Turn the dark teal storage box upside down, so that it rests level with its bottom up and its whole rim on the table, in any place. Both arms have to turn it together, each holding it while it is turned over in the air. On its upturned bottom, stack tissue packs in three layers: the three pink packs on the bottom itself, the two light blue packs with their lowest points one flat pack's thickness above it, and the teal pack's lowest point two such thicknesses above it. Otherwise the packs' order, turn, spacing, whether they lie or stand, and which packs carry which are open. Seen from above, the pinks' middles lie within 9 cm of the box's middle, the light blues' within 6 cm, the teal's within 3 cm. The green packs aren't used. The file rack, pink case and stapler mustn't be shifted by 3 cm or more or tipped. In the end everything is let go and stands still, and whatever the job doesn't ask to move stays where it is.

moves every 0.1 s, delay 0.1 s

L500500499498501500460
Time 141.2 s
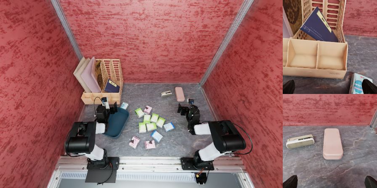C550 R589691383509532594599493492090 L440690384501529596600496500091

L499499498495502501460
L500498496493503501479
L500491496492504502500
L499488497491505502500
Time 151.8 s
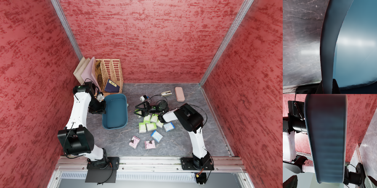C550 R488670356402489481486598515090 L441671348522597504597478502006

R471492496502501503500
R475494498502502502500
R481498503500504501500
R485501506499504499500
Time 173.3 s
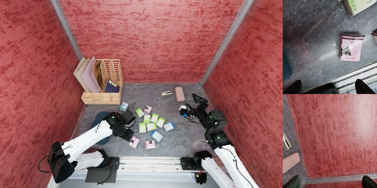C550 R574639356480504598516402507082 L476691317505599510587501451073

R528504500493506505500 L522513499503500499500
R534501501493508505500 L524515497
R528502501493506505500 L520513498503500500500
R520505500493504505500 L518510500503500499500
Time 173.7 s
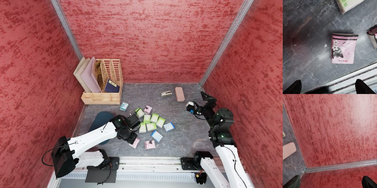C550 R587635358492505600519402506082 L482696313504600509586501449073

R516507499494503505500 L517509501503500499500
R515508499494503505500 L515509501
R513508499494503505500 L514508501
R510507498494502504500 L512506502503501500500
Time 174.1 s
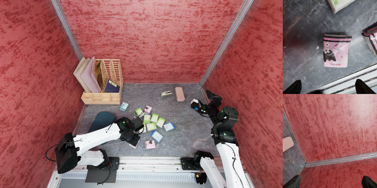C550 R592634359496506600521403506082 L485699312504600508586501449073

R508507498495501504500 L510505502503501500500
R508508497495501504500 L509504502503501500500
R508509497495502504500 L509504502503501500500
R508508498495502504500 L509505502
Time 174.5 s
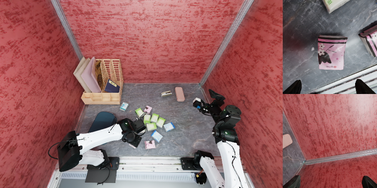C550 R595633359499506600522403506082 L487701311504600508586501449073

R506507497495502504500 L508504502
R504508497495501504500 L506502503503501500500
R502510496495500504500 L504501504503501500500
R501511496495500504500 L503500504503501500500
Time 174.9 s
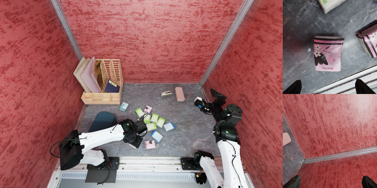C550 R597632359500506600523403506082 L489702311504600508586501449073

R501511496495500504500 L503501504503501500500
R501511496495500503500 L503501504
R501510497496500503500 L502501503
R500507498497500502500 L501500502
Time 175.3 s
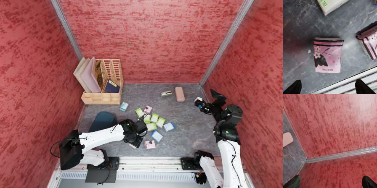C550 R597634359500509600525403508082 L489702311504600509586501449073

R499505499
R500504499
hold
hold
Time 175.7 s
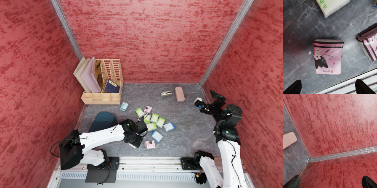C550 R597636359499511599527404511082 L489702312504599510586502449073

hold
L500515503
L500529506500502500500
L500528506
L504530508
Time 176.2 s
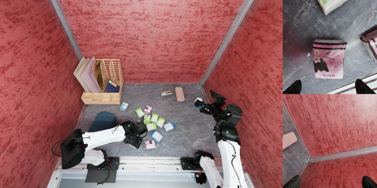C550 R597636359500511599527404511082 L488708311502600509585503448073

L510531511502501496500
L508525510501501496500
L507517508501500497500
L509508509502500495500
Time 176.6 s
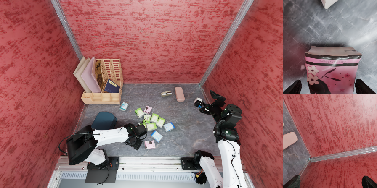C550 R597636359500512599527404511082 L488717312501600509585504447073

L508505506501500496500
L503504504
L502501503
L501501502
